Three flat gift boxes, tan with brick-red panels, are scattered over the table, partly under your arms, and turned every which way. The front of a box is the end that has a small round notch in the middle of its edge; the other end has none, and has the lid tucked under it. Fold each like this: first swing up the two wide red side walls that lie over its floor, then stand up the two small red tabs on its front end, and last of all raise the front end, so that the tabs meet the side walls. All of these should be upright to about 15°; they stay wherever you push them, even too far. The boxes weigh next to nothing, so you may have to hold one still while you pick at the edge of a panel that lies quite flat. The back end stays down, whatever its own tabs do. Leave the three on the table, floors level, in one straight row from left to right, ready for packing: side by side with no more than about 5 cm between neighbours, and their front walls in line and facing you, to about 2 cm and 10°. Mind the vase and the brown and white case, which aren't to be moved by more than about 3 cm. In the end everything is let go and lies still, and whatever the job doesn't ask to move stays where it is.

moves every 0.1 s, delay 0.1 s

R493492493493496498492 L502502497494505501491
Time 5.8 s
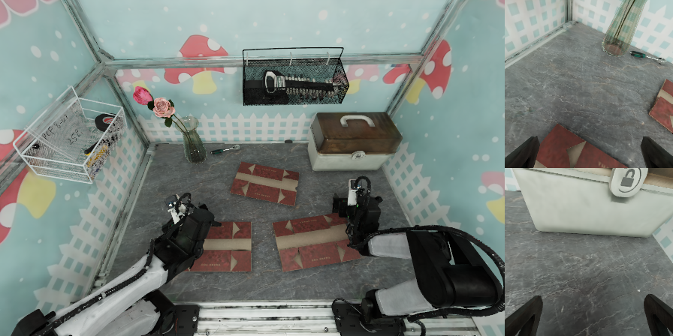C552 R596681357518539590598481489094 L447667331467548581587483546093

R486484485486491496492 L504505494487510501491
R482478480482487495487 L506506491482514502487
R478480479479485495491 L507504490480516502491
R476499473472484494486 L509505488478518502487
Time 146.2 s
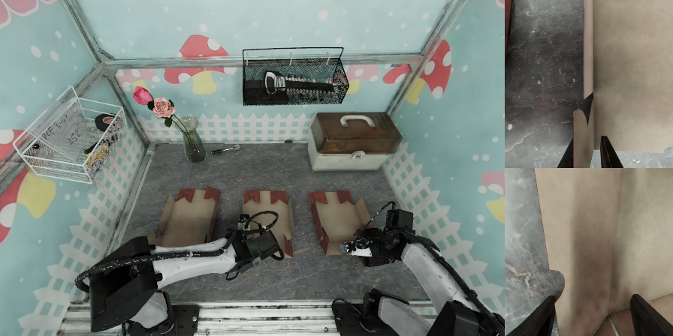C552 R596694311488594532494467594069 L493692308492589545600510500018

L502503497
L502503498
L502502498
L501502499
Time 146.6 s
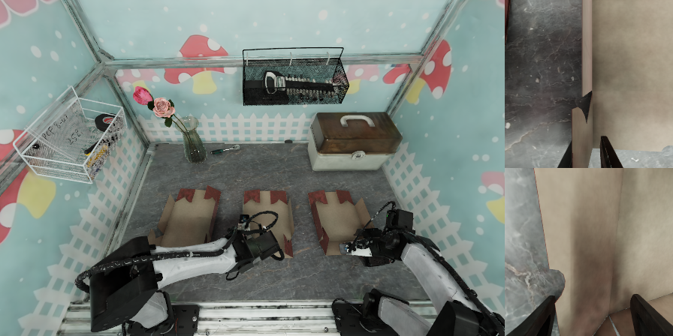C552 R596694311488594532494467594069 L493692308492589544600509500018

L501501500500500500482
L500501500500500500482
L500500500500500500496
hold
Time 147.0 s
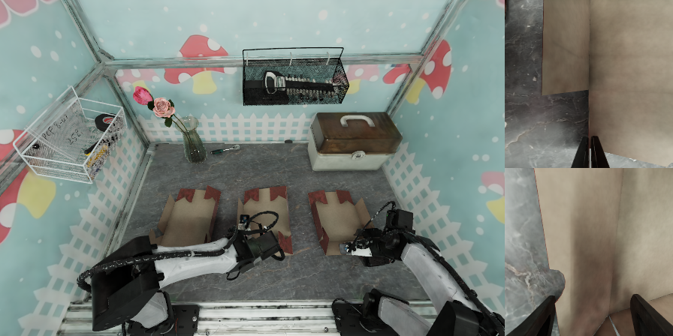C552 R596694311488594532494467594069 L494692307492590543600508501001

hold
hold
hold
hold
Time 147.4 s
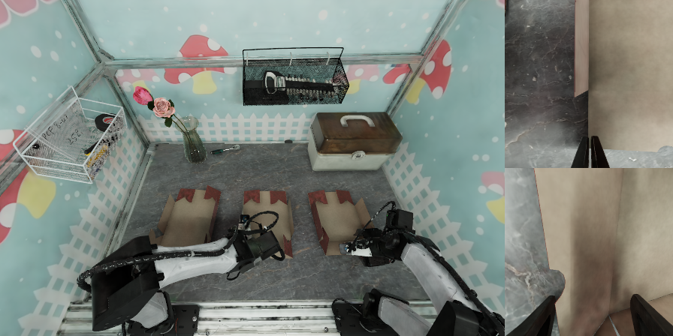C552 R596694311488594532494467594069 L494692307492590543600508501002

L499500500500501501521
L499500500500501501521
L499500500500501501515
hold
hold
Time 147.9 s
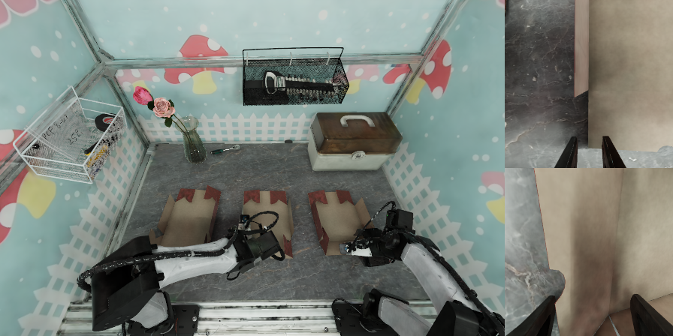C552 R596694311488594532494467594069 L494692307492590543600508501021

hold
L499499500
L499497500
L499482500
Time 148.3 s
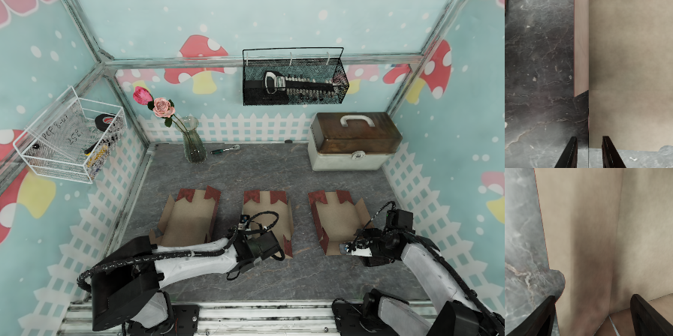C552 R596694311488594532494467594069 L494692307492590543600509500021

L500467501
L501467501
L499460500
L495459498
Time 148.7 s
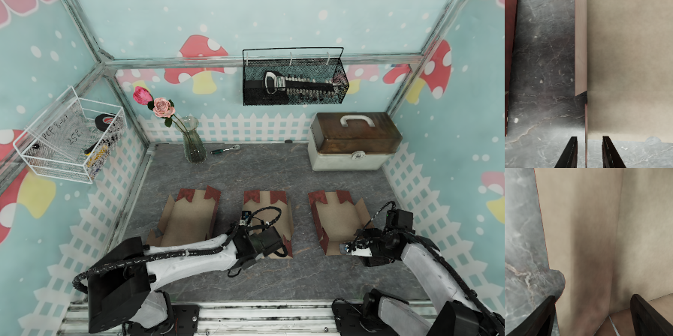C552 R596694311488594532494467594069 L495684308492590543600509500021

L497461498
L499465498
L511477497500499499517
L524484496500499497517
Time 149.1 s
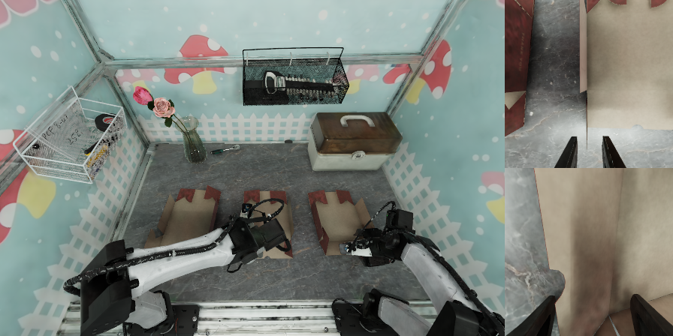C552 R596694311488594532494467594069 L496675308493590543600508499025

L531490497500499496509
L536498496500498496517
L538502495499497495517
L537502495499497495509
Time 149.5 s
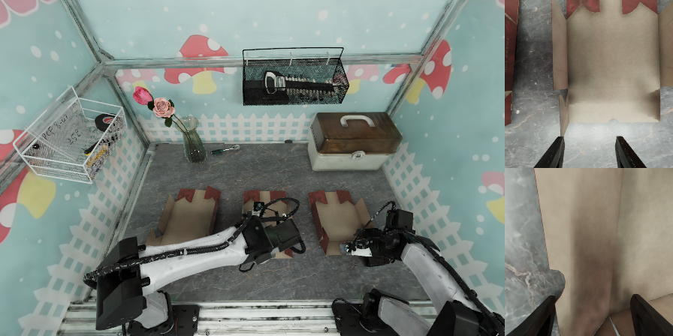C552 R596694311488594532494467594069 L507672307496590544600506497050

L538505495499497494500
L537507495499497493500
L536508495499497493500
L526506497499497494500
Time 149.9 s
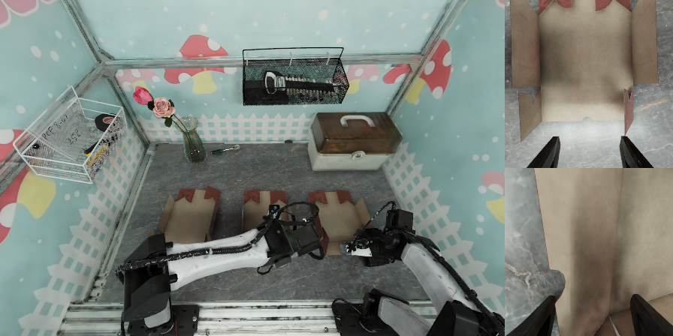C552 R596694311488594532494467594069 L520674306499590544600502497054

L523505499500497494500
L521506500500497494500
L522507500500498494500
L520507499500498495500
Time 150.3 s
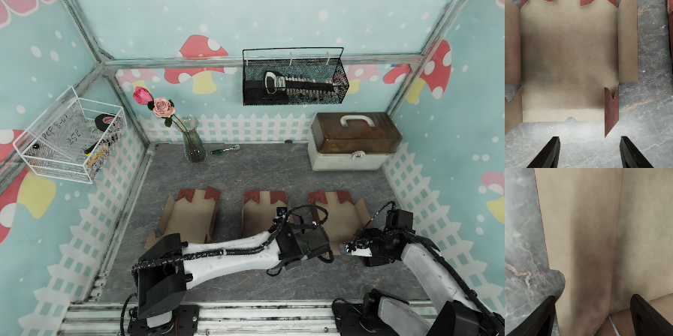C552 R596694311488594532494467594069 L525676305501590544600499498054

L518505499500498495500
L516503500500498495500
L515503500499498495500
L514504500499498495500
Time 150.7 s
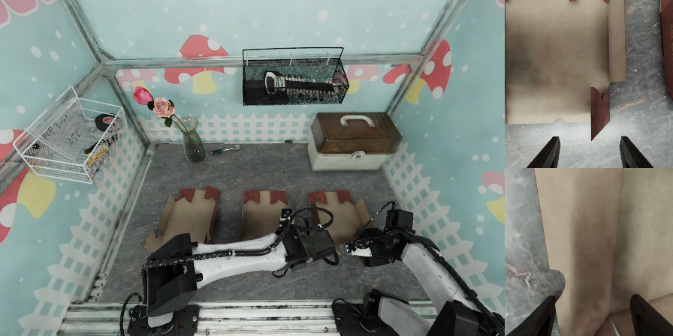C552 R596694311488594532494467594069 L528678305503590544600498498054

L515504499499498496500
L513504499499498496500
L510502499500499496500
L507501499500499497500
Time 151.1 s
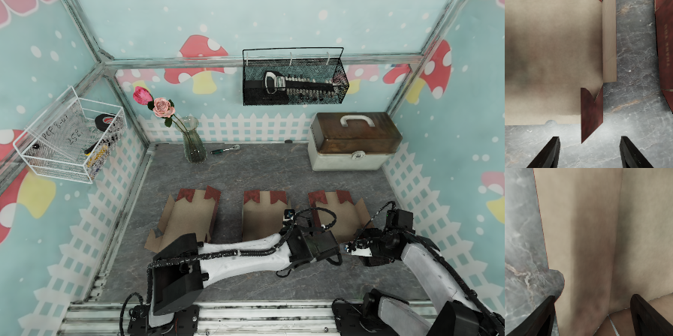C552 R596694311488594532494467594069 L531679305504590544600496499054

L505501499499499497500
L504501499
L504501500
L503501500
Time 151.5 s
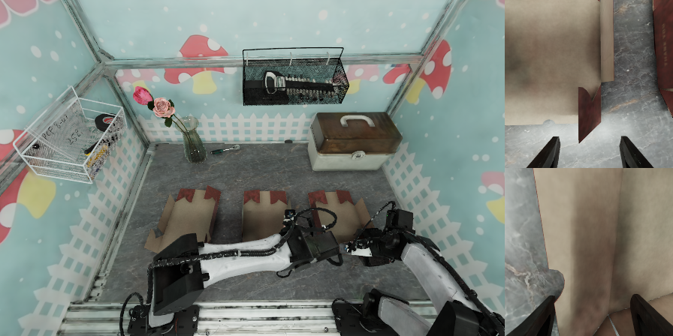C552 R596694311488594532494467594069 L532679305505590544600495499054

L502501500
hold
hold
hold
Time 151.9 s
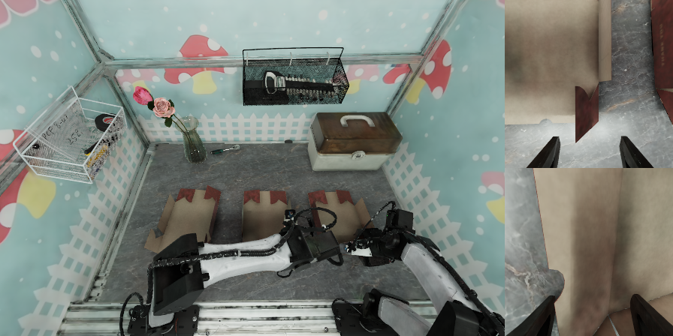C552 R596694311488594532494467594069 L532679305506590543600493500054

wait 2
R500499501 L501515500502499501500
R500499503 L502529500503499501500
R500494505 L502540500503499501500
R500491505 L501544500503500501500
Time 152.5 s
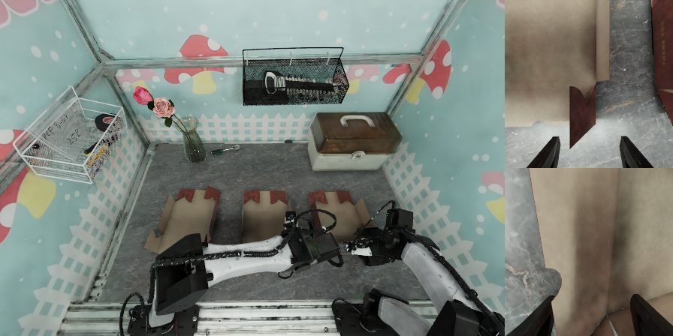C552 R596694312488594533493467594069 L533686304506590543600494500054

R500490506494501500485 L503533502503500500500
R499492503488501500485 L505524504504499499500
R499496502483502500480 L505512504504499498500
R501497500481503498488 L502506503503500499500
